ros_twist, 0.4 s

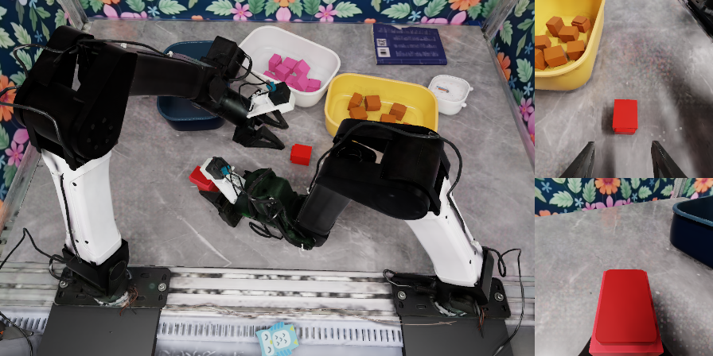R 207 152 18, 45 83 -32, 88 -47 0, 32. L 307 7 73, -14 -81 -57, -99 16 2, 52. Camera -133 20 693, 48 2 -88, 3 -100 0

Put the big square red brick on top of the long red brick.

right_twist: {linear: {x: 0.000, y: 0.000, z: 0.000}, angular: {x: 0.00, y: 0.00, z: 0.00}}
right_gripper: {position: 0.025}
left_twist: {linear: {x: -0.001, y: -0.010, z: -0.013}, angular: {x: 0.00, y: 0.00, z: -0.01}}
left_gripper: {position: 0.052}
